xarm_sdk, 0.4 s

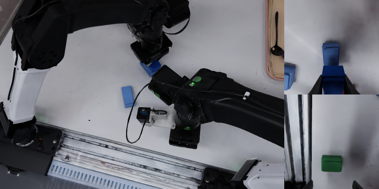R 105 -123 73, -1 -1 -100, 100 7 -1, 64. L 308 9 61, 3 -3 -100, 72 -69 4, 31. Camera -97 -71 720, 40 11 -91, 25 -97 -1
right.set_servo_cartesian([104.8, -123.1, 73.3, -179.5, 0.7, 94.2])
right.set_gripper_position(603)
left.set_servo_cartesian([308.5, 8.8, 61.2, 177.9, 0.1, 46.5])
left.set_gripper_position(292)

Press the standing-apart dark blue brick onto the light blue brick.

right.set_gripper_position(611)
left.set_servo_cartesian([303.4, 2.8, 53.1, 178.3, 0.1, 47.3])
left.set_gripper_position(158)
